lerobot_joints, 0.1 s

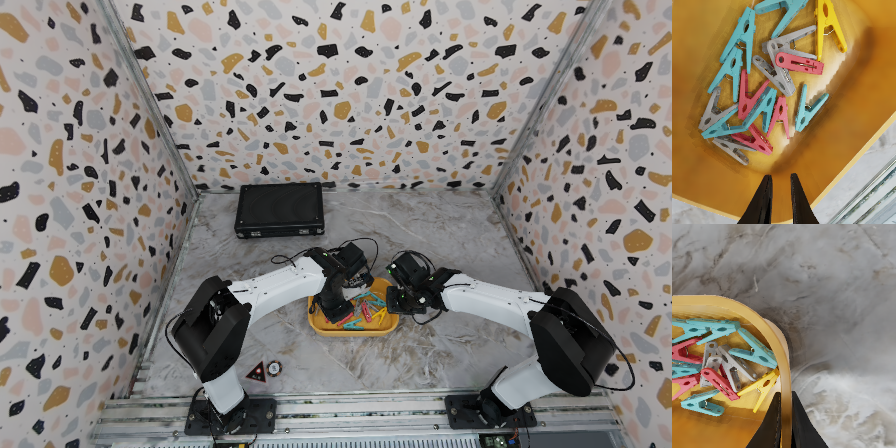R joints 39 89 50 -31 3 41, 255 -107 54, 29 18 -94, 0 -98 -19, 5. L joints -47 98 71 -56 2 12, 220 59 88, 5 -12 -99, -86 -51 2, 16. Camera -134 80 879, 64 -3 -77, -2 -100 2
{"right_j1.pos": 38.7, "right_j2.pos": 88.6, "right_j3.pos": 49.5, "right_j4.pos": -31.1, "right_j5.pos": 2.7, "right_j6.pos": 40.5, "right_grip.pos": 6, "left_j1.pos": -47.1, "left_j2.pos": 97.7, "left_j3.pos": 70.8, "left_j4.pos": -55.8, "left_j5.pos": 2.2, "left_j6.pos": 12.5, "left_grip.pos": 17}

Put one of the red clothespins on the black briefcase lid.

{"right_j1.pos": 38.9, "right_j2.pos": 89.1, "right_j3.pos": 50.1, "right_j4.pos": -32.3, "right_j5.pos": 3.4, "right_j6.pos": 40.1, "right_grip.pos": 0, "left_j1.pos": -47.0, "left_j2.pos": 99.4, "left_j3.pos": 70.8, "left_j4.pos": -55.8, "left_j5.pos": 2.5, "left_j6.pos": 12.9, "left_grip.pos": 17}
